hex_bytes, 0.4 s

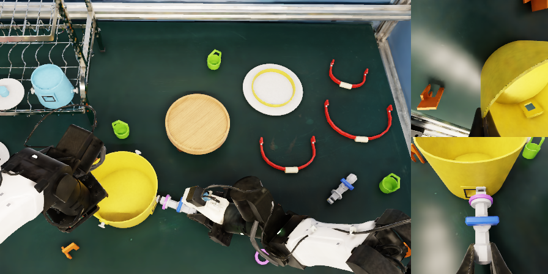R 18 825 215, -76 59 27, 32 -1 95, 19. L -196 783 205, 8 100 5, 74 -9 66, 3. Camera 866, 4 90 43, 100 -5 0

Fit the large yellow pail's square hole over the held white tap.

7FF7FA8037FC7F17F7EFE7FB7FF8077F97F97FBFFF
